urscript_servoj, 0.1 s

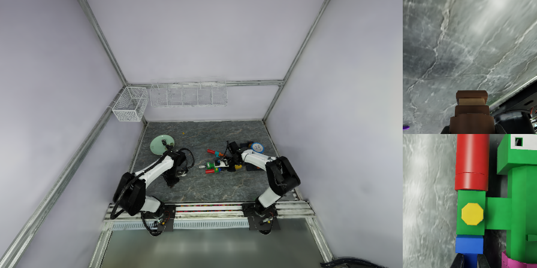R joints 24 95 53 -39 -29 -71, 247 -106 38, -5 50 -86, 99 12 1, 12. L joints -29 83 54 -79 -5 26, 138 242 80, -26 23 -94, -82 -57 9, 30. Camera -108 38 889, 62 0 -78, -2 -100 -1
servoj([0.4114, 1.6662, 0.9333, -0.6757, -0.5032, -1.2471]) # right
rq_move(223) # right
servoj([-0.5089, 1.4504, 0.9384, -1.3863, -0.0863, 0.4487]) # left
rq_move(173) # left

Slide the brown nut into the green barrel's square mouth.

servoj([0.4115, 1.6529, 0.9309, -0.6725, -0.5005, -1.2476]) # right
rq_move(255) # right
servoj([-0.4591, 1.3962, 0.9721, -1.3414, 0.0950, 0.5594]) # left
rq_move(255) # left
